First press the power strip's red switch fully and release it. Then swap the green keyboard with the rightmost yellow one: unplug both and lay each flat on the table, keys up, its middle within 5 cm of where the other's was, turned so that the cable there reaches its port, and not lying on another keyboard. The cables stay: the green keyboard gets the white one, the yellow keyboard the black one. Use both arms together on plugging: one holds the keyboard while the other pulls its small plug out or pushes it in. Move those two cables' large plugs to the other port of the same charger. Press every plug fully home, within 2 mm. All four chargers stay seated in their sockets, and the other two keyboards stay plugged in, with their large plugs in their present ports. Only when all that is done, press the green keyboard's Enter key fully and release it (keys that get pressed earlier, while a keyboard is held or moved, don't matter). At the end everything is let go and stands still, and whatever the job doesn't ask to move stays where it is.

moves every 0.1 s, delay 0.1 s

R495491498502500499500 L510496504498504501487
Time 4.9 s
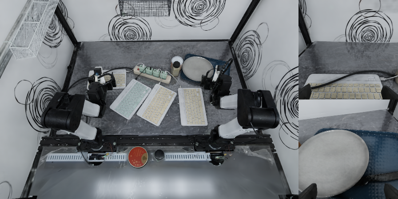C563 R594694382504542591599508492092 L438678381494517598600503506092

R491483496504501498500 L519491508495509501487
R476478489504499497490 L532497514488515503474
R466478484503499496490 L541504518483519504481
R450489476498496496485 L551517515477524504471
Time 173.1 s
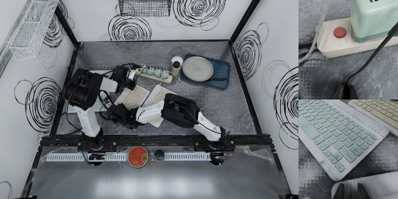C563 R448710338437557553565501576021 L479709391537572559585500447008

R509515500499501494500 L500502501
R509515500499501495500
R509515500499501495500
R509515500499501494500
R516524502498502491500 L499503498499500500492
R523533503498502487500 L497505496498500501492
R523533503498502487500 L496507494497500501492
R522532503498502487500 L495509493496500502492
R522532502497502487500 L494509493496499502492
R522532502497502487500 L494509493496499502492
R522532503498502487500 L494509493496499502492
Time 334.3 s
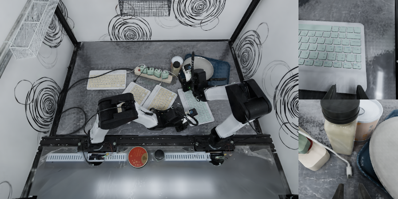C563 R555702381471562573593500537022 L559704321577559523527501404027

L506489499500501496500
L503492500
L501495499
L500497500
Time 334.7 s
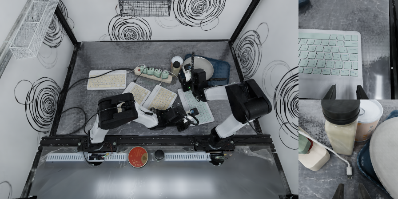C563 R555702381471562573593500537022 L561702321580556522526500403027

L499497500
L499497500
L499497500
L499497500
L499498500
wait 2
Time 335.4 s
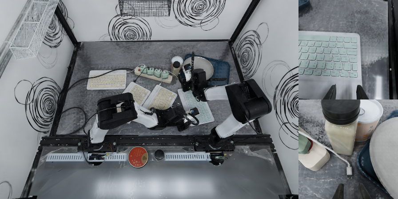C563 R555702381471562573593500537022 L561700320580555522526500403027

L499502500
L498502500
R497504506499498500500 L502504500501500498500
R493508512498497500500 L505505499501500496500
R492512516497496500495 L505511498501500497500
R493513515497496499495 L502520498
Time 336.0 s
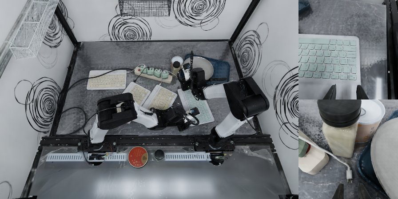C563 R554703384471563572593500537021 L562699320582552522526500403027

R495510511499496499500 L498529498500500503500
R495508508500497500500 L494534499499499506500
R496507506 L491535499498499508500
R497507506 L488535498498499509500
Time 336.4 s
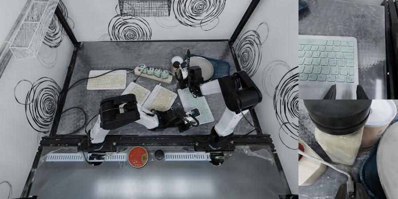C563 R553707388471565571592500539017 L563701319583552521525500403027

R498508505500498500500 L489532499498499508500
R498510503499498500500 L489530499498499508500
R498507501 L489529499498499507500
R499504500 L489529499498499507500
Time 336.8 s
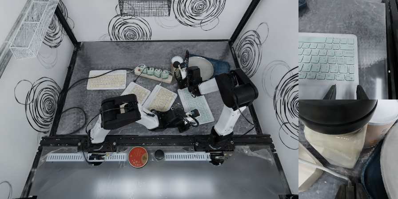C563 R552710389471565570592500539017 L563702319582553521525500403027

L490528499498499507500
L490527499498499507500
L491523499499499506500
L494514500499499504500
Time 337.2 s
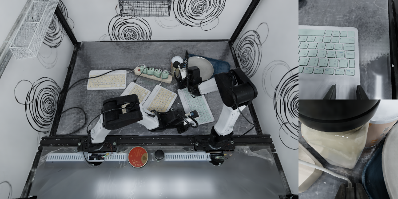C563 R552710389471565570592500539017 L562706319581555521525500403027

L496510500
L496510500
L496510500
L495510500500500503500
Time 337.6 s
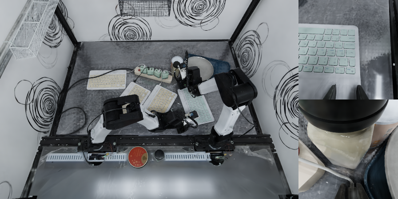C563 R551710389469565570591500541017 L562707319581555521525500403027

L495510500499500503500
L495509500499500503500
L495509499499500504500
L495509498499500504500
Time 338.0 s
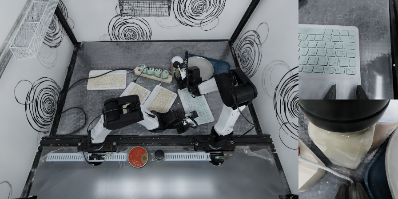C563 R551710389469565569591500541017 L562707319581555521525500403027

L495509498499501504500
L495509499499500504500
L495509499499500504500
L496508498499501503500
L496507499
L496507499
L496507498
L496507499
L496507499
L497507499
L497507499
L497507499
L497507499
R501498499 L496507499
R502496499 L496507499
R502494499 L497507499
R502492498 L497507499
R501493500 L496507499
R499493502502500501500 L497507499
R499496502501500500500 L497507499
